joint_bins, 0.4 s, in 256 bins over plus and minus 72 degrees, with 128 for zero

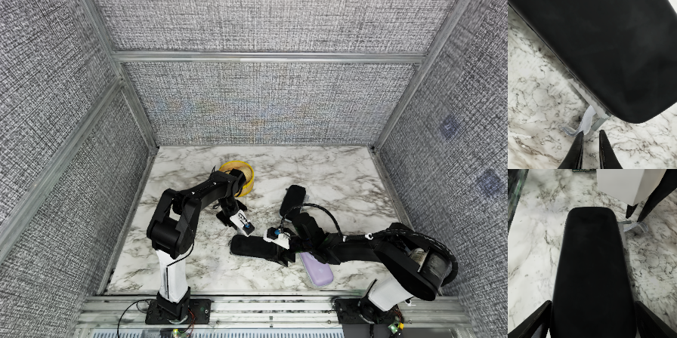R joints 45 92 29 21 -29 -24, 196 4 41, 12 79 -60, 99 -15 0, 79. L joints -24 112 78 -61 14 115, 285 129 37, -18 -19 -97, -66 75 -2, 15. Camera -121 68 877, 64 -1 -77, 0 -100 0

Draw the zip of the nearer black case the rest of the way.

128 124 129 123 129 129 169 142 120 129 119 136 130 42
